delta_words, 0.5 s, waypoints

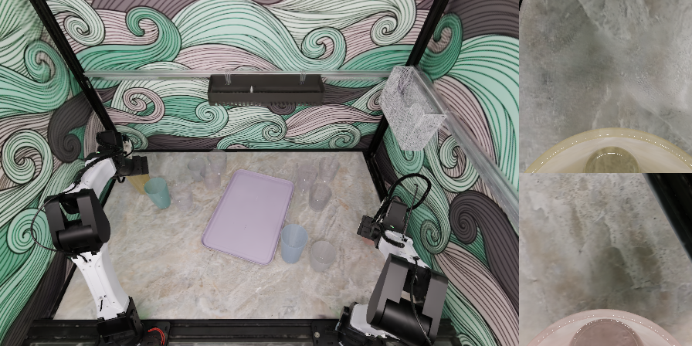R 391 812 433, 25 81 53, 91 0 -42, 72. L -482 752 660, -13 81 57, 98 0 22, 83. Camera 877, 0 76 65, 100 1 0

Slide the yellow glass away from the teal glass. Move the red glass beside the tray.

R left 29 up 38 near 11 tipnear 1 ccw 3 close 14 L right 1 up 5 close 15
